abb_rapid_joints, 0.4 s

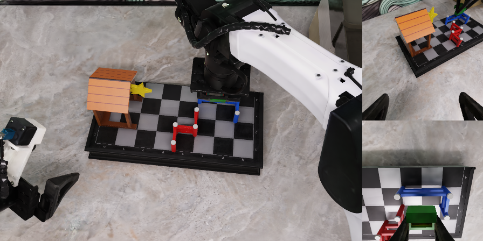R joints 32 125 111 -69 6 38, 389 -73 109, 17 -3 -99, -9 -100 1, 31. L joints -7 35 22 -25 22 17, 227 213 147, 68 -47 -56, -57 -82 -1, 92. Camera -24 -11 731, 50 1 -87, 1 -100 -1
T_ROB_R: MoveAbsJ [32.4,125.0,110.8,-69.0,6.1,38.1], vmax, fine, tool0;
T_ROB_R: g_MoveTo 31.3;
T_ROB_L: MoveAbsJ [-6.7,35.1,21.9,-24.8,22.2,16.9], vmax, fine, tool0;
T_ROB_L: g_MoveTo 91.9;

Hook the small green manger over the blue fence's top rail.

T_ROB_R: MoveAbsJ [32.0,125.8,107.9,-65.2,6.0,37.7], vmax, fine, tool0;
T_ROB_R: g_MoveTo 0.0;
T_ROB_L: g_MoveTo 92.4;
